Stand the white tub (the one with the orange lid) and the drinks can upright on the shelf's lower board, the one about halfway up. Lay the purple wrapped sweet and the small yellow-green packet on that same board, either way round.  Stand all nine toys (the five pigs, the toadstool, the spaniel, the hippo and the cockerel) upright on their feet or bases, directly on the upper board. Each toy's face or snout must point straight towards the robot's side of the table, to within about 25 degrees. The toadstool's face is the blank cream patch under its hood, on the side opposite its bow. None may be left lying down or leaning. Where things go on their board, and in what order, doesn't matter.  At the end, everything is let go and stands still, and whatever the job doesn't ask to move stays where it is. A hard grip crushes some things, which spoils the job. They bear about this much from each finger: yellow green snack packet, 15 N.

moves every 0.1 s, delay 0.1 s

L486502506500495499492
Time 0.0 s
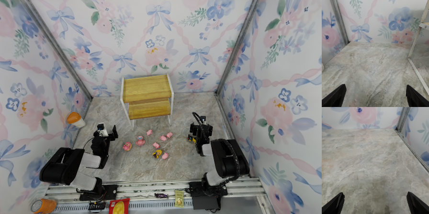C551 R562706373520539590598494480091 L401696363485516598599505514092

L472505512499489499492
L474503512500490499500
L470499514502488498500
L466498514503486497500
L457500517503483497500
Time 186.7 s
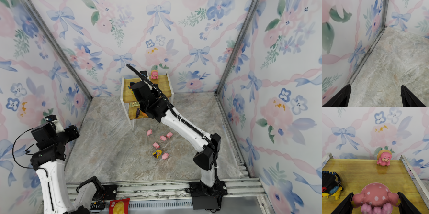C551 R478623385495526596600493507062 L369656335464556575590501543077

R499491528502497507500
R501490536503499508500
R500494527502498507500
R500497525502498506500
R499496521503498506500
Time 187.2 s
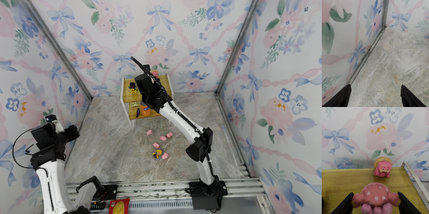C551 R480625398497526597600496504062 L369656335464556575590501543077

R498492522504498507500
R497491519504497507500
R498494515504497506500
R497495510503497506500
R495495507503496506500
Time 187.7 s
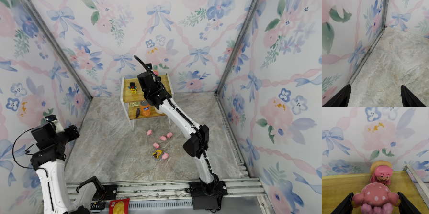C551 R481628406499525597600498502062 L369656335464556575590501543077

R493499506502496504500
R493503507502496504500
R493504506501496503500
R494505505501497502500
R494501503501497502500
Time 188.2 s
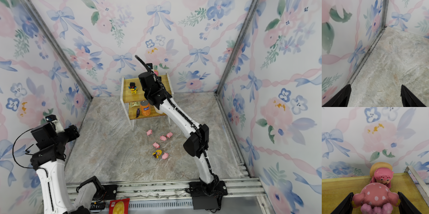C551 R481629407498524597600500502062 L369656335464556575590501543077

R495501502500497502500
R496502501500497502500
R496501501500497502500
R495501501500497502500
R496497501501497502500
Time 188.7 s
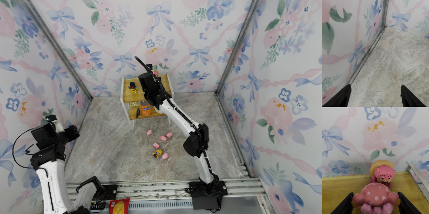C551 R481630408498525597600499502062 L369656335464556575590501543077

R496497500501497502500
R496497500501497502500
R496497501501497502500
R496496500501497502500
R497495500501498502500
R498496499
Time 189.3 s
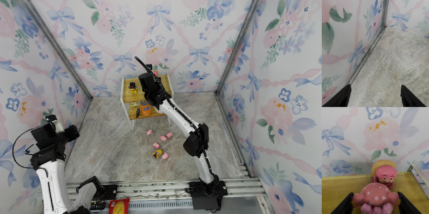C551 R480631408496525597600500504062 L369656335464556575590501543077

R499497499
R500497499
R501497499
R501497499
R501497499
R501497499
R501497499
R501498499
R501497499
R501498499
R501499499
R501501499
R501502499
R501503499
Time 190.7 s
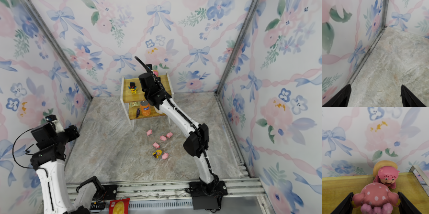C551 R480631408495525597600501505062 L369656335464556575590501543077

R502502498
R502501498
R502501497
R502501498
R502501498
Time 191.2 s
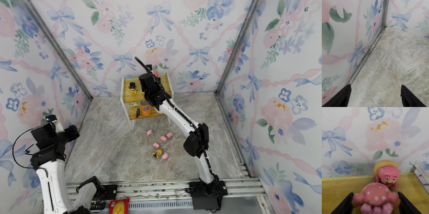C551 R479631408495524597600501505062 L369656335464556575590501543077

R502501497
R502501498
R502501498
hold
hold
hold
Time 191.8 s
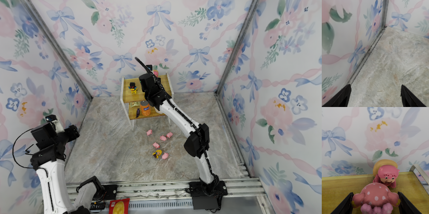C551 R480631408495524597600501505062 L369656335464556575590501543077

R501501499500499500515
R501501499500499500516
R500500500500499500510
R499496501
R499496501
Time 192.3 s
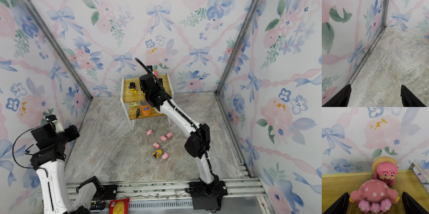C551 R480632408495525597600500505077 L369656335464556575590501543077

R499496501
R499496501
R499496501
R499496501
R500496501
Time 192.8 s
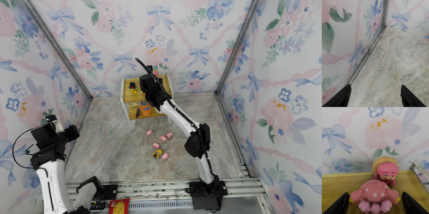C551 R480632408494525597600501506077 L369656335464556575590501543077

R500498501
hold
hold
hold
hold
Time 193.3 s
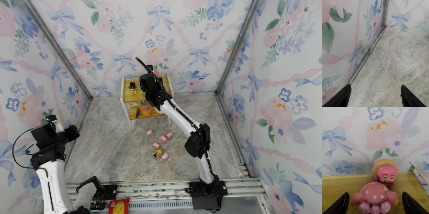C551 R480631408494524597600501506077 L369656335464556575590501543077

R498493493
R497484485
R499478473498499499500
R502478463496499497500
R503484463495499497500
R509493459492497495500
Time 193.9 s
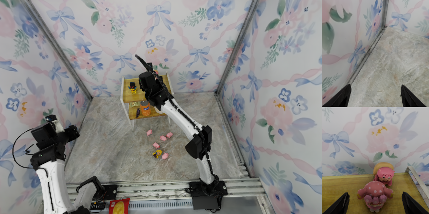C551 R480624402493524597600501507077 L369656335464556575590501543077

R515506458489496494500
R518518455485495492500
R515529454483493491500
R511537456482491491500
R510544456480491490500
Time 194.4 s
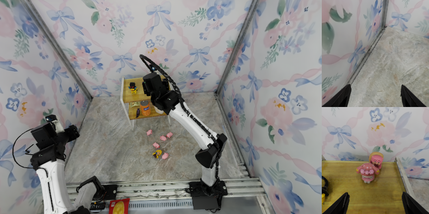C551 R487621387489533594599496513077 L369656335464556575590501543077

R505537469484493492500
R503538470484493493500
R503543468484493492500
R505550462481492491500
R504550460481492492500
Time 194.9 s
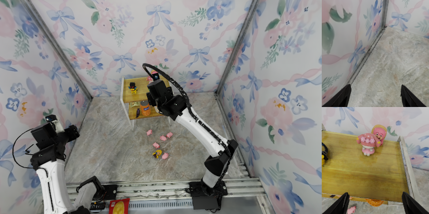C551 R491631376485549586597490523077 L369656335464556575590501543077

R504549461481492492500
R504551462481492492500
R502541472485494494500
R501542472485494493500
R501543470484494493500
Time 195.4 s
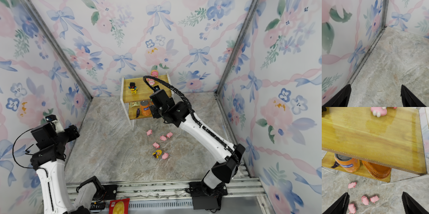C551 R493644364481564575593488534077 L369656335464556575590501543077

R502550465482493492500
R503540471485495493500
R503541471485495493500
R502543471484495493500
R502551466482494492500
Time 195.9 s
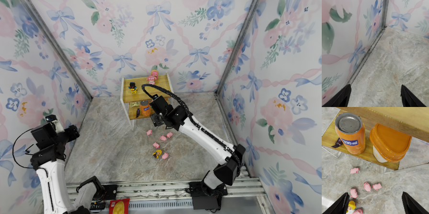C551 R494656357481575564590487542077 L369656335464556575590501543077

R502541472485496493500
R502541472484496493500
R502542472484496493500
R503552468481495491500
R504558465479495489500
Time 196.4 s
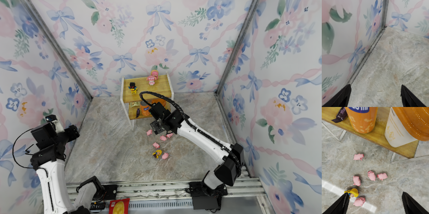C551 R493668349481584551586489550077 L369656335464556575590501543077

R503558464478495489500
R503559465478495488500
R504560464477496488500
R506560462477496488500
R508557462477496488500
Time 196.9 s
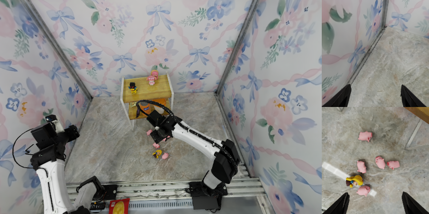C551 R493684340486593533582492557077 L369656335464556575590501543077

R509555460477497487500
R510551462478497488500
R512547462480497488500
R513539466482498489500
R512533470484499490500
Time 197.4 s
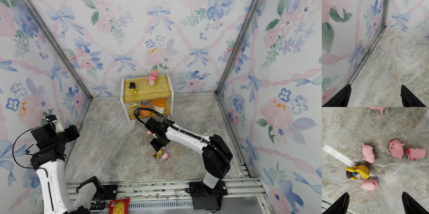C551 R493700331493599514578497562077 L369656335464556575590501543077

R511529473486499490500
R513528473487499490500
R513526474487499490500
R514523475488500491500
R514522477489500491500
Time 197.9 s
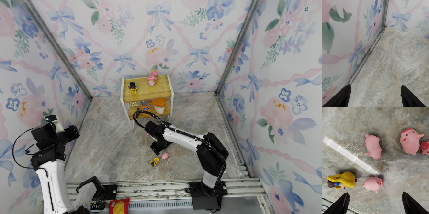C551 R493705328496600506577499563077 L369656335464556575590501543077

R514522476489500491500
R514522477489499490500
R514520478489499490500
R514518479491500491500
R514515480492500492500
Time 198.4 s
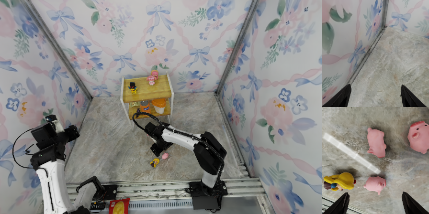C551 R493709326498600502577501564077 L369656335464556575590501543077

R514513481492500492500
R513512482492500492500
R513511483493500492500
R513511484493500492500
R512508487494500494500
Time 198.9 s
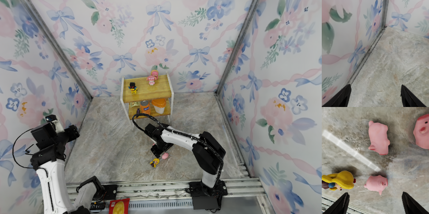C551 R495711323500600499577500564077 L369656335464556575590501543077

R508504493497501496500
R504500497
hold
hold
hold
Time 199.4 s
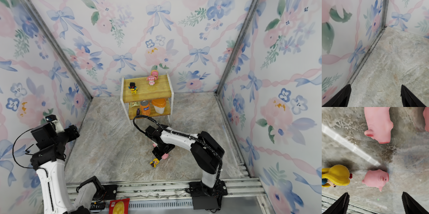C551 R497712321505600495577499564077 L369656335464556575590501543077

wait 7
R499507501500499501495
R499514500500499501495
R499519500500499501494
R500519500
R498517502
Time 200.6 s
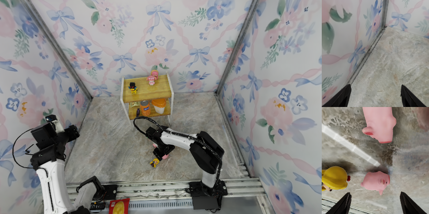C551 R498715320506600494577499564070 L369656335464556575590501543077

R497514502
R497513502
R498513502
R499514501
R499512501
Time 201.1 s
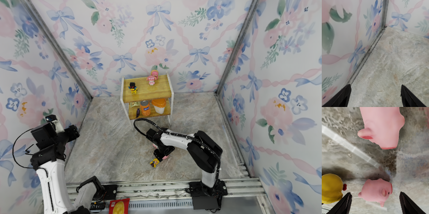C551 R498719320505600495577499564069 L369656335464556575590501543077

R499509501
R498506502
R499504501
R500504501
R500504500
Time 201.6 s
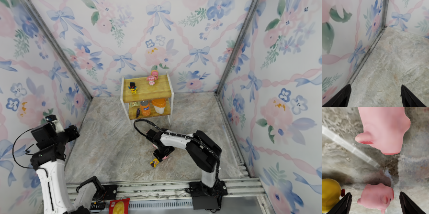C551 R497721320505600495577499564069 L369656335464556575590501543077

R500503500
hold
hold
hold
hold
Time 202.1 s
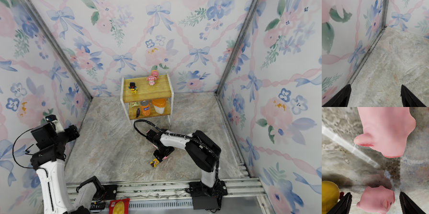C551 R497722320505600495577500564069 L369656335464556575590501543077

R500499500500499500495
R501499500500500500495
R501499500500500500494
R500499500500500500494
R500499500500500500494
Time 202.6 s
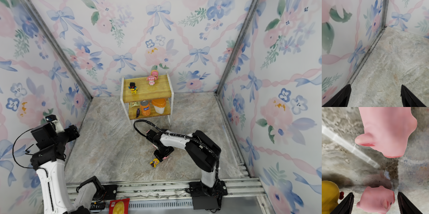C551 R497722320505600495576500565062 L369656335464556575590501543077

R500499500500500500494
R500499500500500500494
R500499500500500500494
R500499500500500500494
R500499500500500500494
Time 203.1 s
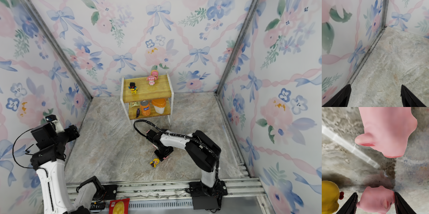C551 R497722320505600495576500565051 L369656335464556575590501543077

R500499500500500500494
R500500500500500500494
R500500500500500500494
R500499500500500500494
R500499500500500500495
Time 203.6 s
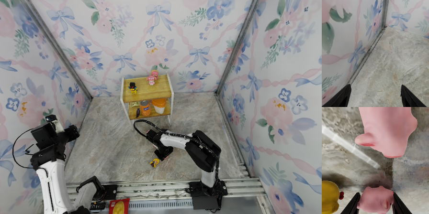C551 R497722320505600495576500565044 L369656335464556575590501543077

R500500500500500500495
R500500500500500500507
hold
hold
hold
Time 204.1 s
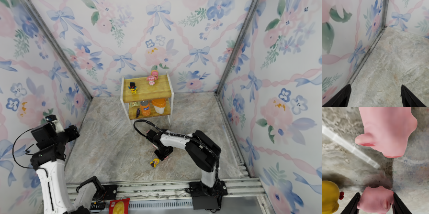C551 R497722320505600495576500565044 L369656335464556575590501543077

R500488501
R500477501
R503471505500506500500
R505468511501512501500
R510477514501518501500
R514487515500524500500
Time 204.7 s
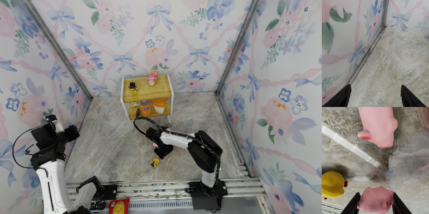C551 R498716321506600494579499562044 L369656335464556575590501543077

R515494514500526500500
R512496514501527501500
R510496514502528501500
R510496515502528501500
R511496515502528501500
